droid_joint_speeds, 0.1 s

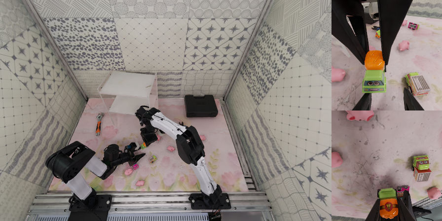R joints 44 127 113 -73 -15 104, 290 35 98, -15 22 -96, -87 -50 2, 25. L joints -30 100 12 65 28 15, 253 67 61, 47 -82 -33, -87 -49 -4, 47. Camera -119 -69 903, 63 -1 -77, -1 -100 1

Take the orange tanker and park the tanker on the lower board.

[0.00, 0.00, 0.00, 0.00, 0.00, 0.00, 0.79, 0.01, -0.03, 0.02, -0.08, 0.03, 0.03, 0.51]
